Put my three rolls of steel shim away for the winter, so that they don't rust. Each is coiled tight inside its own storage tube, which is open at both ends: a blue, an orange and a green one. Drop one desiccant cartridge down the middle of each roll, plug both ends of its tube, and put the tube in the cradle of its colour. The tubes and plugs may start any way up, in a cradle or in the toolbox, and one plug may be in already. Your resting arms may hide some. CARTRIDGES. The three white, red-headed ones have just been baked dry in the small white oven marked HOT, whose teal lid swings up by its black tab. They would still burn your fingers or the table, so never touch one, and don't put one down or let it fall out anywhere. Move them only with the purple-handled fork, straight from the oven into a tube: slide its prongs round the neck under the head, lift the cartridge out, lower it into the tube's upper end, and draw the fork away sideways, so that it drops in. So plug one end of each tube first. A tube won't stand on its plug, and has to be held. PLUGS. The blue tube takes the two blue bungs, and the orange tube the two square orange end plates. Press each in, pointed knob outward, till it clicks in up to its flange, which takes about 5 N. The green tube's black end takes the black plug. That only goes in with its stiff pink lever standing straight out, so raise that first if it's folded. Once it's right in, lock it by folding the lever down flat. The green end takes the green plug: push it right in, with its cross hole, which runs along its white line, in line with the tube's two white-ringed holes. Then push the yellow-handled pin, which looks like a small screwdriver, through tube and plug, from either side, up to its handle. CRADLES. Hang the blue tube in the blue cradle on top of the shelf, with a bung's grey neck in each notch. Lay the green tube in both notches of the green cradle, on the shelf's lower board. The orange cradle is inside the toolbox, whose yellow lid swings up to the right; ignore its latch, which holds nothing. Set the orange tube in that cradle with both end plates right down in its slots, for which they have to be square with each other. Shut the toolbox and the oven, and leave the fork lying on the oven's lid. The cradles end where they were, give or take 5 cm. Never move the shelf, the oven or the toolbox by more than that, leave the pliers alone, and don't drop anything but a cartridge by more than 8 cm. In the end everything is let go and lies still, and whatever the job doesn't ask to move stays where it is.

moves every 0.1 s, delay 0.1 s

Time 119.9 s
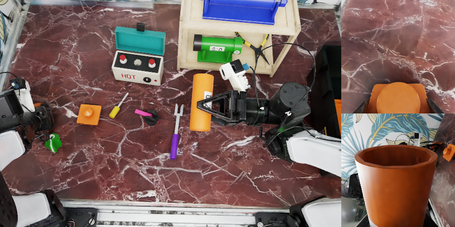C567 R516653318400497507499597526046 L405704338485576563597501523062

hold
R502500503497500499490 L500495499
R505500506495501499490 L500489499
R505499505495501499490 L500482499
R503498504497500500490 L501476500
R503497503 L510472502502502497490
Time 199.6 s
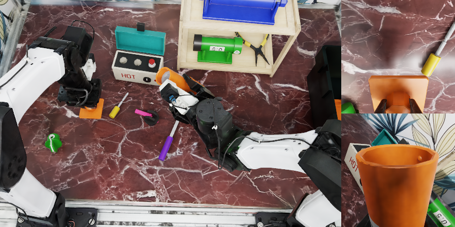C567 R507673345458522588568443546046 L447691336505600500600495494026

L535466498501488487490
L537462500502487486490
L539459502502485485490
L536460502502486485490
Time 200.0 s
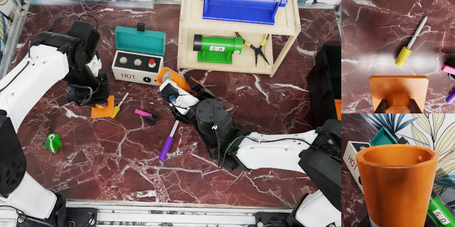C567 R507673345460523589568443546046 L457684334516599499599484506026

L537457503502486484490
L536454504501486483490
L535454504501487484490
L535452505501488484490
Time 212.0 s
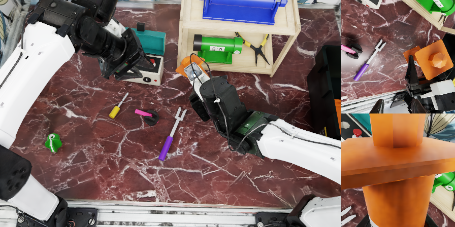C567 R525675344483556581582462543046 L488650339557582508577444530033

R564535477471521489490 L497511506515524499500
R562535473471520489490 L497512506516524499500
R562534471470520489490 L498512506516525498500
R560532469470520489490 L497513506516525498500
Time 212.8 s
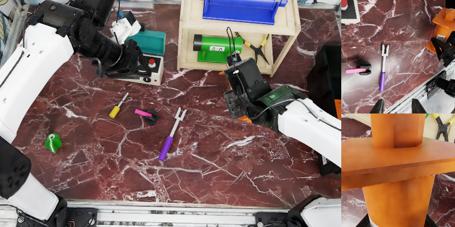C567 R552682339510583555594474523046 L487655338560580502578442477033

R554533459465520490490 L496515506516524497500
R552531457465519491490 L495515506516524496500
R550529456465519492490 L495516506516525496500
R547528456466518492490 L495517506516525495500
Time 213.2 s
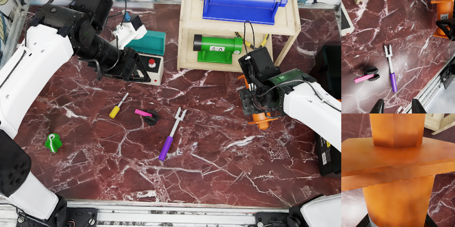C567 R564687337518592535597477510046 L485658338561579499569446452033

R544528456466517493490 L495517506516525495500
R535531457470513493490 L494518505516524495500
R527533458474509494490 L494517505516524494500
R519535460478505494490 L493518504516524494500
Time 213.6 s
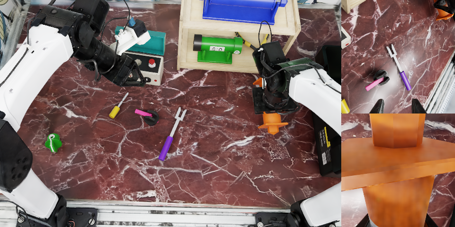C567 R572693335521596518598479499046 L484662338562578496554453431033

R516538461480504494490 L493519504516525494500
R516534460480503494490 L493520504516525494500
R516526461481503494490 L493521503516525493500
R516518463482502494490 L491522503515524493500
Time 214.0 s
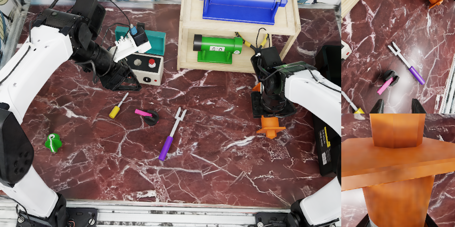C567 R573699334521597514598479498046 L481666338563577492535463414033

R517515462482502493490 L491523502515524492500
R517515461482502493490 L490524502515524492500
R518515460481503493490 L490525501515524492500
R517514462482502493490 L490526501515524491500
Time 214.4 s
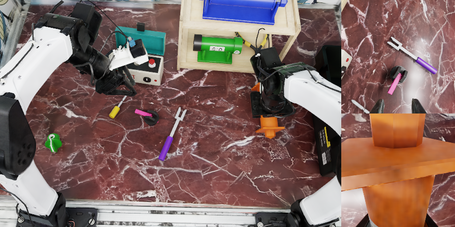C567 R573700334521597513598479498046 L478673339564576488512474404033

R514509467485502494490 L489527500515524491500
R512507469486501495490 L489528499514523491500
R512507470486501495490 L490526498512521491500
R509506473487501496490 L491522499510518492500
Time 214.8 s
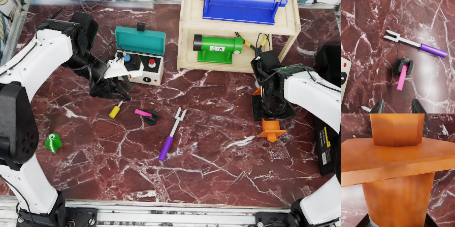C567 R574702331523597509597477498046 L475680339564575483489488401033

R506504478490500497490 L493519499508515492500
R503501485493500498490 L494516498506512493500
R501500490495500500490 L494514497503509493500
R500499490496500500490 L495514496502507493500
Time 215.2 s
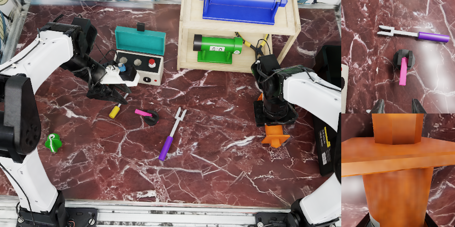C567 R576703327525597503597475498046 L473685339564574480473497404033

R500499491496500500490 L495514496501506494500
R500499491496500500490 L495513496501506494500
R500499491496500500490 L495512497500505494500
R500499491496499500490 L496510497499503495500
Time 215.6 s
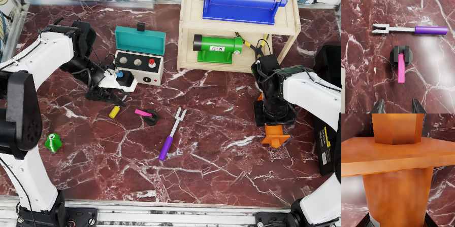C567 R576703327525597502597475498046 L472688339564574478466502406033

R500499491496499500490 L497508497498501495500
R500499491496499500490 L498505497497500495500
R500499491496499500490 L498505497497499496500
R500500492497499500490 L498505497496498496500
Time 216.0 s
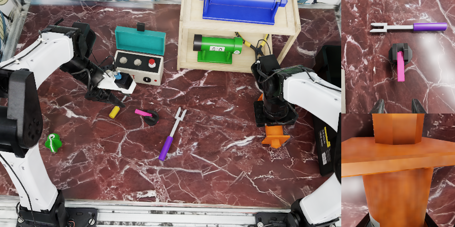C567 R576703327526597501597474498046 L472689339564574478463504407033

R499500495 L498505497496498496500
R499500497 L499504497497498496500
L500502498498499497500
hold
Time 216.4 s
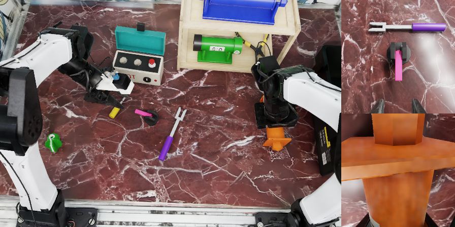C567 R577703325526596499596474499046 L471690338566572476464502407033

hold
R499500502
R499500503
R499500503
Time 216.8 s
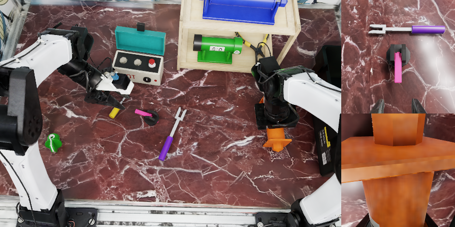C567 R577703325527596499596473499046 L471690338567570476464502407033

R499500503
R499500503
R499500503
R499500503
R499500503
R499500503
R499500502
R498500502
R499500502
R499500502
R499500502
R499500502
R499500502501500500514
R499500502501500500513
R499500502501500500512
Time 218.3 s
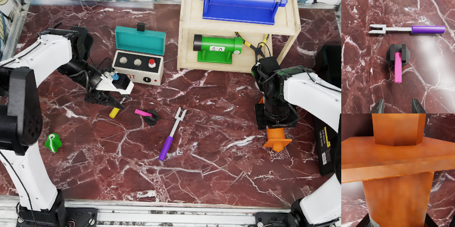C567 R577703324526597498597474500052 L471690338567570476464502407033

R500498508503501500500
R500497510504502499500
R500497510504502499500
R500497510504502499500
R500497509504502499500
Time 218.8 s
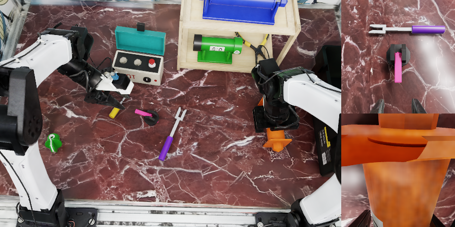C567 R576704323525597496597475501058 L471690338567570476464502407033

R500500510504501507500
R500503509503500514500
R499504508502500521500
R496504506502498525500
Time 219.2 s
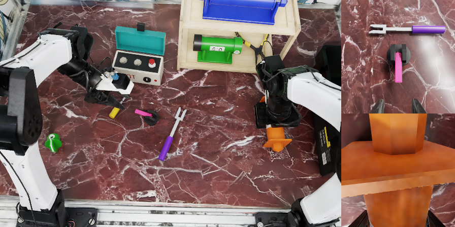C567 R577704326519598499598481498058 L471690338567570476464503407033

R492503502502496520500
R490501500502495513500
R491499499502495508500
R493499498501497505500
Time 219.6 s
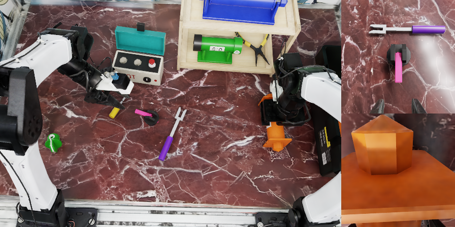C567 R578705327504600500600496497058 L471690338567570476464503407033

R495498497501497504460
R496498496501498503460
R497498497501498502460
R498498498500499502460
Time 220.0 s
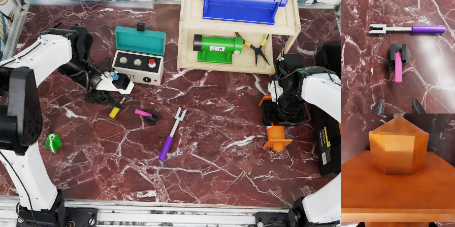C567 R576705327501600501600499499045 L471690338567571476464503407033

R499499500500500501460
R500500500
R500501500
hold
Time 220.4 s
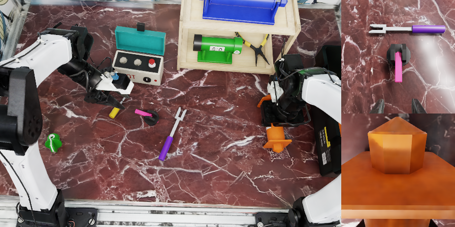C567 R576705327500600501600500500045 L471690338567571476464503407033

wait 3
R501495500
R501490500
R501481500
R501474501
R503458500500499500490
R504445499500497500490
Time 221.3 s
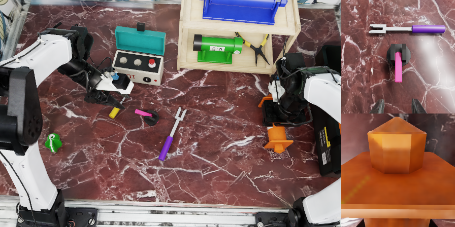C567 R576701326500600500600500500045 L471690338567571476464503407033

R509436490499495501490
R513434481497494501490
R518441475495495501490
R520448473494497501490
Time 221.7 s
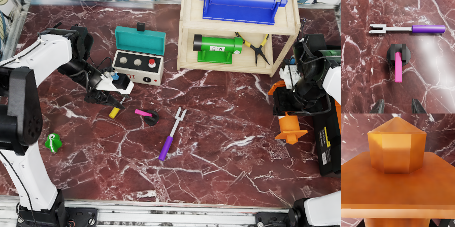C567 R579683326498600505600501503045 L471690338567571476464503407033

R524457476495500501490
R526462480497503502490
R531467486499506501490
R533471491500507501490
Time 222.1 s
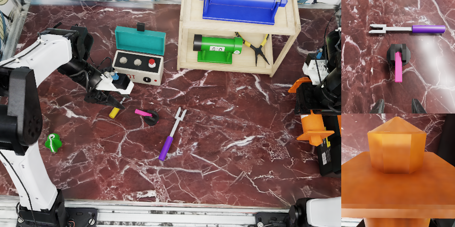C567 R587670321497600503600503499045 L471690338567571476464503407033

R534475495500506500490
R532480497500504499490
R524485498
R520490498497499499490
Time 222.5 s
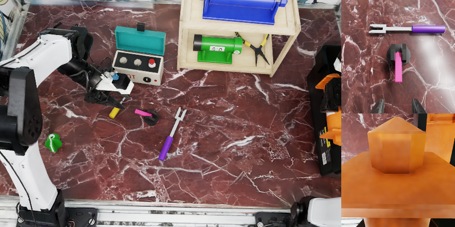C567 R599663319498600506599502489045 L471690338567571476464503407033

R517492498496498499490
R516492498497498499490
R515492498497498498490
R513493498497498498490
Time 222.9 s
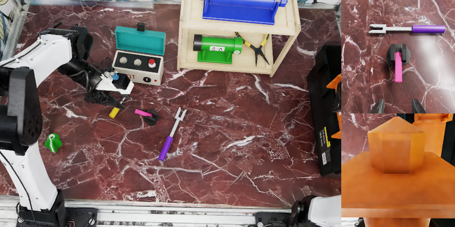C567 R604661318498600504599502489045 L471690338567571476464503407033

R512494498497498498490
R512495498497498498490
R513495498497499498490
R513494499497499498490
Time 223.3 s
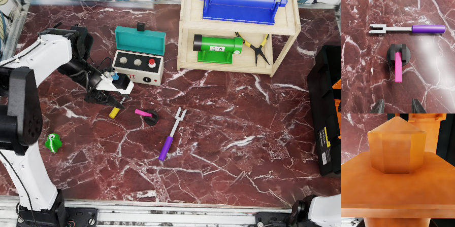C567 R607659317499600504599501489045 L471690338567571476464503407033

R510495500498499498490
R507497500498499498490
R504498500
R504498500
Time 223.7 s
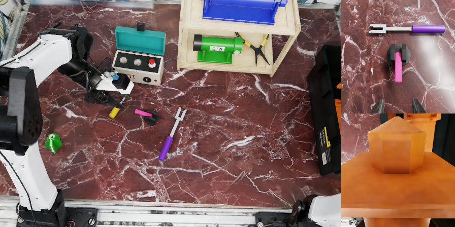C567 R608659317500600503599501490045 L471690338567571476464503407033

R504498500
R504498500
R503498500
R502499500
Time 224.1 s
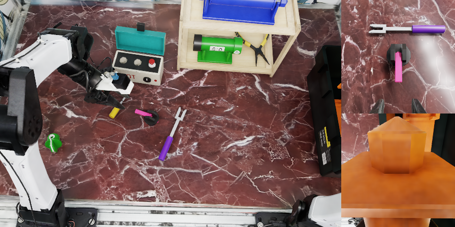C567 R609658317500600502599500490045 L471690338567571476464503407033

hold
hold
hold
hold
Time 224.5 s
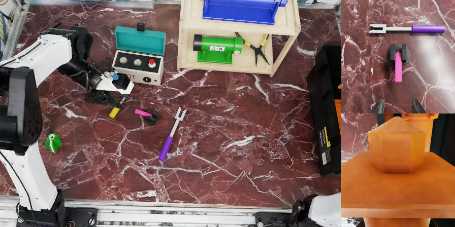C567 R609658316501600501600499490045 L471690338567571476464503407033

hold
R505503504501499498490
R510507507501499496490
R515510510502499494490
R517513512503499493490
R517516511502499493490
R517518511502499493490
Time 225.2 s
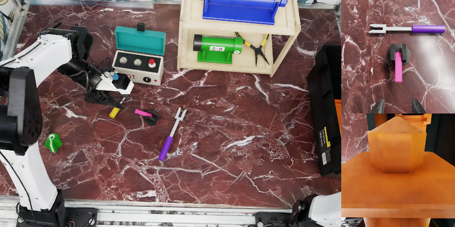C567 R613660318505600503599495491045 L471690338567571476464503407033

R516518510502499494490
R515518510502499495490
R513518509502499496490
R511519509502499497490
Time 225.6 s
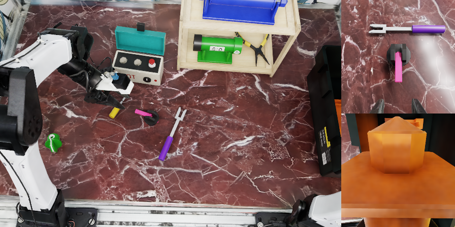C567 R616664320510599503599490492045 L471690338567571476464503407033

R509519507
R507519506502500499490
R506520505502500501490
R504520504
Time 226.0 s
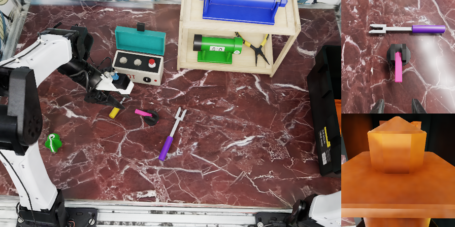C567 R619668321511599504599489493045 L471690338567571476464503407033

R502521504502500503490
R500521504502499504490
R500521505502500505490
R499521505502500505490
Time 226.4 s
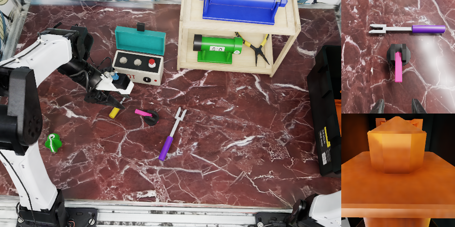C567 R620673321509600503599491492045 L471690338567571476464503407033

R498521505503500505490
R497521504503499505490
R498521503503499506490
R498521504503499506490
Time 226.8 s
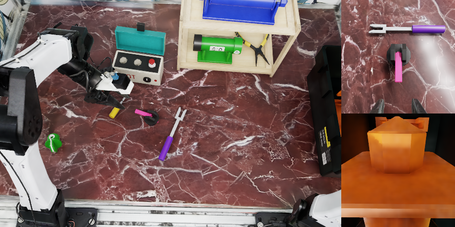C567 R620678321505600504600495492045 L471690338567571476464503407033

R498522504502500506490
R496521504502499506490
R496521504502499506490
R496521503503499506490
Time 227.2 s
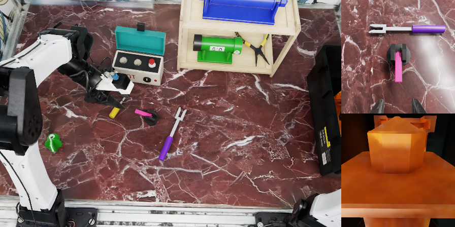C567 R620683322501600504600500492045 L471690338567571476464503407033

R496516503503500505490
R496515502502500504490
R496514503502500504490
R496515502502500505490
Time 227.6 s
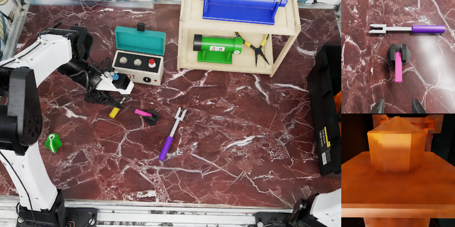C567 R620687322498600505600502493045 L471690338567571476464503407033

R495516501502500505490
R495516500502500505490
R495515501502499505490
R495512501502500504490
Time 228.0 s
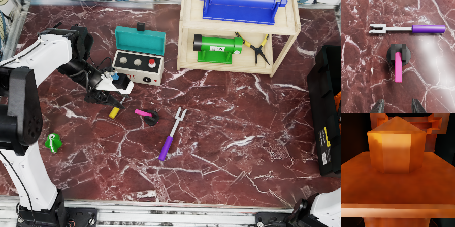C567 R620690322496600505600505492045 L471690338567571476464503407033

R495509501502500504490
R495507501501500503490
R495506501501500503490
R495506500501500503490
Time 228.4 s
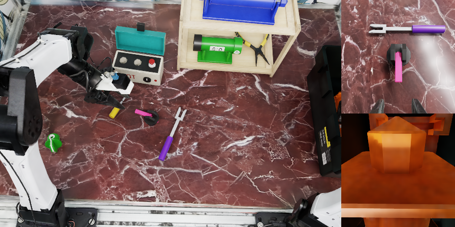C567 R620691322495600506600506493045 L471690338567571476464503407033

R495505500501500503490
R496505500
R497503500
R498502500
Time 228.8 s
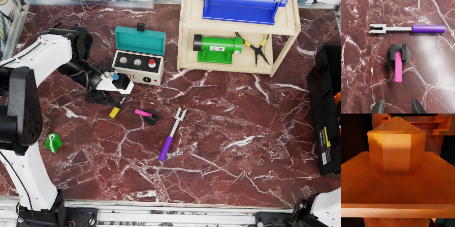C567 R619692322493600506599508493045 L471690338567571476464503407033

hold
hold
hold
hold
